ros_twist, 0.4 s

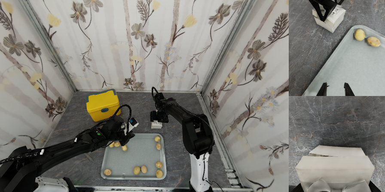R 414 -138 54, 15 15 -98, 3 -99 -15, 72. L 281 22 120, 38 -58 -72, -83 -56 0, 23. Camera -44 -50 803, 68 0 -73, 1 -100 1

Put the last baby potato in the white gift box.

right_twist: {linear: {x: 0.006, y: 0.006, z: -0.009}, angular: {x: -0.13, y: 0.14, z: -0.01}}
right_gripper: {position: 0.069}
left_twist: {linear: {x: 0.000, y: 0.000, z: 0.000}, angular: {x: 0.00, y: 0.00, z: 0.00}}
left_gripper: {position: 0.023}
